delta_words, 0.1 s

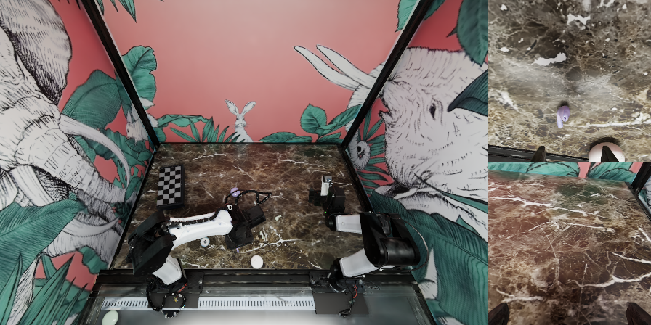R 375 821 503, 10 47 88, 99 -10 -6, 93. L -13 824 255, 5 100 0, 96 -5 28, 44. Camera 887, 0 77 63, 100 0 0

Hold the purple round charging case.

L left 9 down 9 near 1 ccw 4 tipleft 3 close 1
